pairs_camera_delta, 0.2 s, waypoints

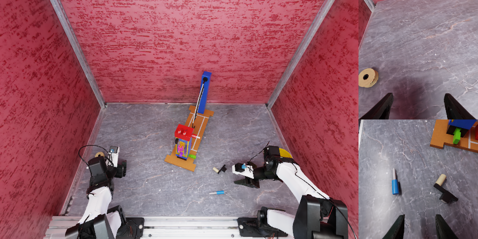R 272 273 827, -68 36 65, 12 -81 57, 39. L -310 211 886, 0 -24 97, 99 15 4, 68. Camera 893, 1 -64 -77

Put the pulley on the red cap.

R: position x=-8 y=+29 z=-12 rotation rx=-3.6 ry=-6.1 rz=-4.2 grip=-1 | L: position x=-28 y=-6 z=+8 rotation rx=+1.4 ry=+1.8 rz=-0.3 grip=+1
